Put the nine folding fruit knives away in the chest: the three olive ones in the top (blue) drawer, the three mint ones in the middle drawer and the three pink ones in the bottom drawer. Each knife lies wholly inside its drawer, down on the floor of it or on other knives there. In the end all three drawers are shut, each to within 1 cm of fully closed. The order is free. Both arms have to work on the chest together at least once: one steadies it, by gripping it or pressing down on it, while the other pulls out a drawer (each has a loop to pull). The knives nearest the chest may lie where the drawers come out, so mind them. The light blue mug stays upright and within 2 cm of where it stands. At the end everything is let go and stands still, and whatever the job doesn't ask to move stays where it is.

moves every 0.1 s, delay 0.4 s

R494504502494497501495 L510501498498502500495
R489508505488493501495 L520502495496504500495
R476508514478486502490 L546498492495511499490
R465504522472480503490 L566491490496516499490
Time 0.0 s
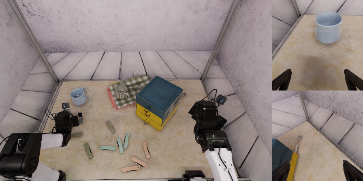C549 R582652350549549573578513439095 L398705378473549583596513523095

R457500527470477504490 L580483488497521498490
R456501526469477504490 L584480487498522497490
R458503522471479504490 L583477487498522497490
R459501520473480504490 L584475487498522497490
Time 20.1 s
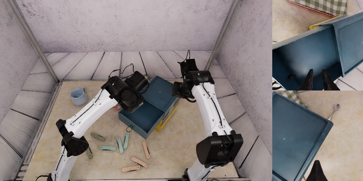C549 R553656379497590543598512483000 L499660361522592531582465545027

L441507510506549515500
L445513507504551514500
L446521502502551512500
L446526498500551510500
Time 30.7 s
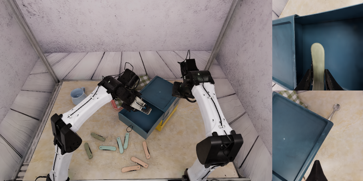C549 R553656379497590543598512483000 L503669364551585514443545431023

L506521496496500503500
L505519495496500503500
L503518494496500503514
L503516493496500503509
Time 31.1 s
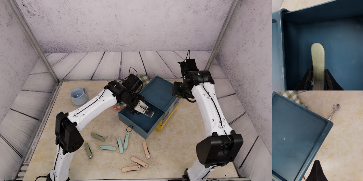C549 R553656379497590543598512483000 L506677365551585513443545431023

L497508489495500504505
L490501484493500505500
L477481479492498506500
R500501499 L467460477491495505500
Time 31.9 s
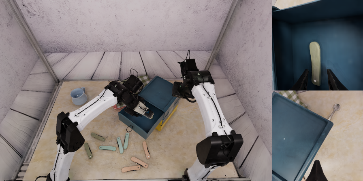C549 R553656379497590543598512483000 L504677362548587510442540429032

R429495464493485496500 L413489497480450500500
R427495464494485495500 L411503496478446501500
R428501464495485494500 L414512495479445501500
R428505466495485493500 L416517494481445502500
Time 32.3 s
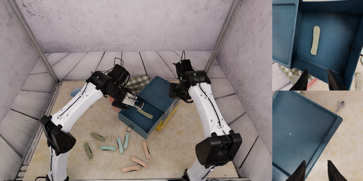C549 R545656376494591540599512488041 L487660363547587515461536415032

R428509466496485493500 L418519494483444502500
R428510466498485493500 L420519495486444502500
R428515466499486494500 L423519496488443501500
R428519467500487494500 L425519498490443501500
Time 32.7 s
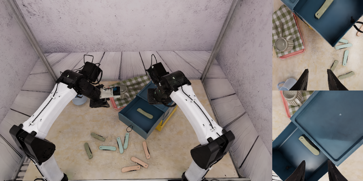C549 R517653364487593535599510511041 L459658363537590523512520403032

R428527471500490495500 L428518499493443500500
R428533474500491495500 L430518498495443499500
R429541478501494496500 L431518497498443498500
R429545481502496498500 L431516496500443498500
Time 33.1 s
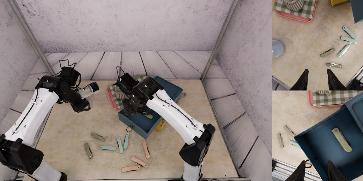C549 R489655352482594530594507533041 L433662362521594527563508423032

R432551483502498499500 L434516496502447498500
R433555484503499499500 L437516495503450498500
R437560485503500500500 L452514495502464499500
R440565484503501500500 L467511494502475500500
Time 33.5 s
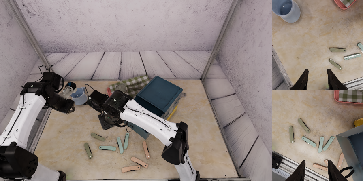C549 R464666341482595526589504546041 L411667361505595529595504470032

R449567484503502499500 L484507496501488501500
R454566485503502500500 L495506495499495501500
R473553491503501498500 L498504496
R489541496502501497500 L499504496
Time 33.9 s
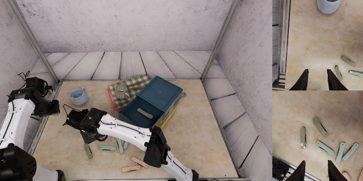C549 R443685334483595525586503550041 L392671360493595530599502516032

R498521502503501498500 L499504496
R502512504503501498500 L499504496
R504510504503501497500 L499504496
R504507503502501497500 L499504496
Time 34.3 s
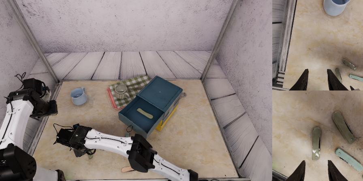C549 R430705327484596524586501551041 L390672360492595531598502521032

R505507503502501497500 L500503497
R505507503502501497500 L500502498
R505507502502501497500
R504506501501501497500
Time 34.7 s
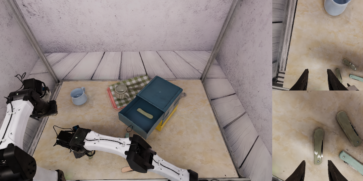C549 R429707328483595525586502551041 L390672359491595530597502522032

R503504501
R502504500
R501504499
R501503499
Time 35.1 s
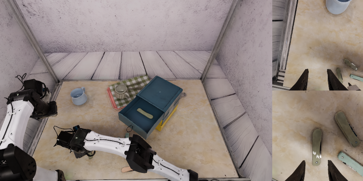C549 R430708328485595526586500551041 L389673359490595529597503523032

R501502499
hold
R498496500
R498496500
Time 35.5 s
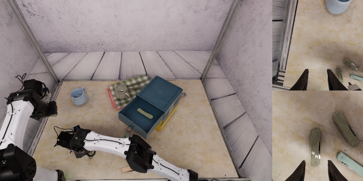C549 R430709329486595527586499550041 L389673359490595529597503523032

R498496500
hold
hold
hold
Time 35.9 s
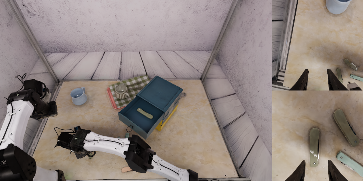C549 R431710328487596526586498550041 L389673359490595529597503523032

hold
hold
R496503497500500502500
R493507496501500504500
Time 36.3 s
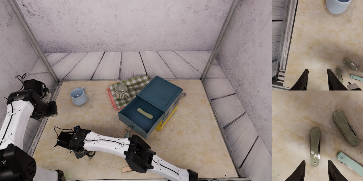C549 R430709329487595527586498550041 L389673359490595529597503523032

R492518495501499504500
R493527495501499503500
R493523497501499504500
R493519500501499504500
R496514501501500503500
R498509501500500501500
R499506500
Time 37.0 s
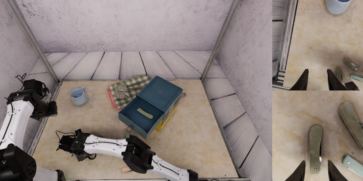C549 R430717327487596526586497551041 L389673359490595529597503523032

R501505500
R501505500
R501505500
R501506500500500500495
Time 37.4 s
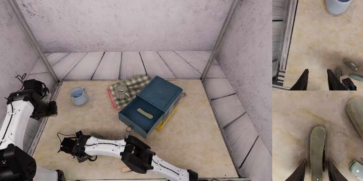C549 R430721327486595527586499551041 L389673359490595529597503523032

R501506500500500500495
R503506500500500499490
R505506499500500498490
R510497497499500496490
R516488495498500493490
R525466494497496491490
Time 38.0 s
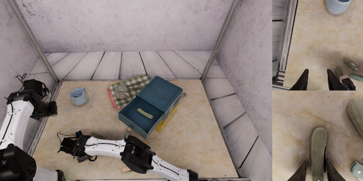C549 R429721327484595527586500551035 L389673359490595529597503523032

R532445494496493491490
R540424501495488494495
R544404507493483498495
R551397516494481502495
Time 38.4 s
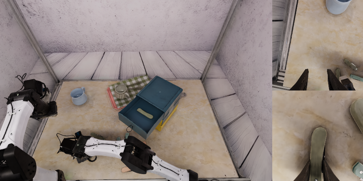C549 R430721326486595526586498551024 L389673359490595529597503523032

R559404518494480502505
R564418515495479502500
R564428511496478503500
R566434510498479505500
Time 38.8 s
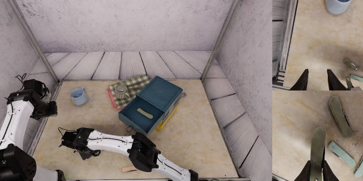C549 R440704327491597520580495559023 L389673359490595529597503523032

R566433511500480507500
R569438516503482508500
R570444519504484508500
R574463524504487504500
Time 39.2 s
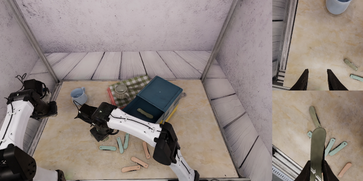C549 R458679336484597516571500570023 L389673359490595529597503523032

R574478528504490501500
R565493525502493499500
R554500522501495499500
R531502510500496500500
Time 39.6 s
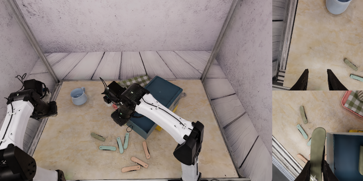C549 R481660346476595518565502576023 L389673359490595529597503523032

R514502500500497502500
R502497494501496504500
R498491495502497505500
R497487496503497505500
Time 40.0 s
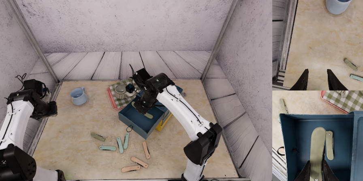C549 R504660358480596519566499575023 L389673359490595529597503523032

R496486496503497505500
R497486496503497505500
R497486496503497505500
R498487497503498505500
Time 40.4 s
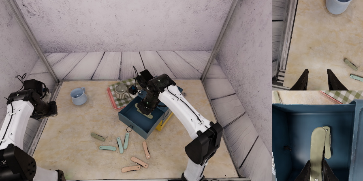C549 R507663358482597517566499575023 L389673359490595529597503523032

R498491498502499504500
R498496500
hold
R499502501
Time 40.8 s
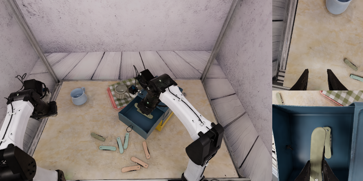C549 R506662357479596518565500576023 L389673359490595529597503523032

R500502501
R500502501
R500502501
R500502501
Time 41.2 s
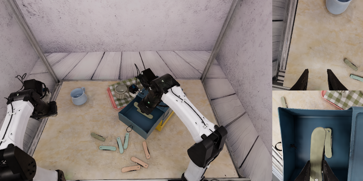C549 R506659356476595519564501577023 L389673359490595529597503523032

R500502501
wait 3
R498506505501500500500
R495511509503500501500
R492523512503500501500
R491533512503500501500
R492533509
R494530507503500501500
R496522505503501501500
